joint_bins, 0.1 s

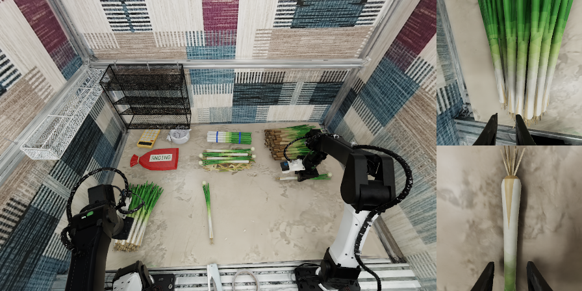R joints -6 119 88 -59 -8 -96, 386 -325 26, -2 13 -99, 100 0 -2, 36. L joints 21 53 41 -62 -9 30, 162 394 109, 19 25 -95, -12 -95 -28, 21. Camera -45 51 798, 63 -1 -78, -4 -100 -1

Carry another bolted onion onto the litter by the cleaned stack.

128 128 128 129 128 128 97 128 128 128 128 128 128 60
